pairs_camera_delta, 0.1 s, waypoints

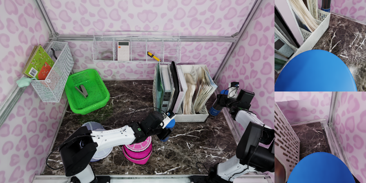R 528 32 899, 12 -32 94, 99 11 -9, 64. L 162 183 795, 70 3 72, 53 65 -55, 62. Camera 885, -1 -64 -77

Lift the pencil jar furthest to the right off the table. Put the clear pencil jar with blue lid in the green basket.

R: position x=-1 y=-13 z=-54 rotation rx=+0.0 ry=+0.0 rz=+0.3 grip=-42 | L: position x=-1 y=-43 z=-53 rotation rx=+0.3 ry=+0.1 rz=-0.7 grip=-41
